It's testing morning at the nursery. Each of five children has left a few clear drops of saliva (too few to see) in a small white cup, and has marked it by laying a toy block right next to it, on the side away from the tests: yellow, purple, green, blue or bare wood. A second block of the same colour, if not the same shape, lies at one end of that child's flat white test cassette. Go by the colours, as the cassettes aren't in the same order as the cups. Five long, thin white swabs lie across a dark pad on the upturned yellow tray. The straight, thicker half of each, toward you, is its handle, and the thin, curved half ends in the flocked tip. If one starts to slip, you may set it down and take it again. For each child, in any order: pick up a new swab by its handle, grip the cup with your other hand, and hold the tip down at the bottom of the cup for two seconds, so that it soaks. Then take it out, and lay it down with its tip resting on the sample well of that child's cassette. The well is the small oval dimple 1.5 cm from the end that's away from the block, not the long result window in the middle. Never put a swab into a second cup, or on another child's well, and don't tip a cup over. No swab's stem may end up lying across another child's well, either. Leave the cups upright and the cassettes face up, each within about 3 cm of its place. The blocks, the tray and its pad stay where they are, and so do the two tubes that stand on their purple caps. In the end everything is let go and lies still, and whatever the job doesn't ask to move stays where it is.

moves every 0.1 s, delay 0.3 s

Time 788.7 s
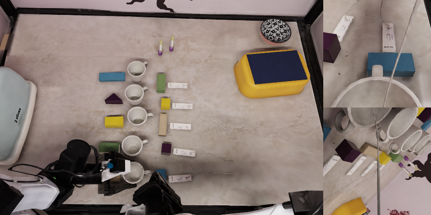C566 R501675282494564577432441544001 L486704282589546505507497400059

R499515502
R499514502
R500514502
R501514502
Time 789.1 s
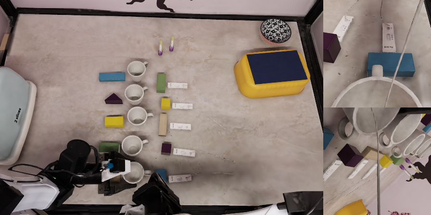C566 R500678282494564577432441544001 L486704282589546505507497400059

R501515502
R501515502
R501515502
R501515502
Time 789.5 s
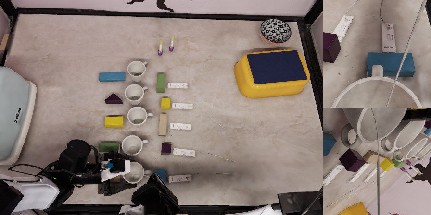C566 R500680282494564577432441543001 L486704282589546505507497400059

R502515501
R500500500500500500500
R500500500
hold
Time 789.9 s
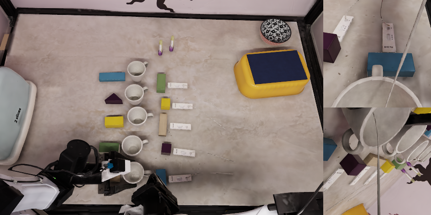C566 R499682283493563578433439543001 L486704282589546505507497400059

hold
hold
hold
hold
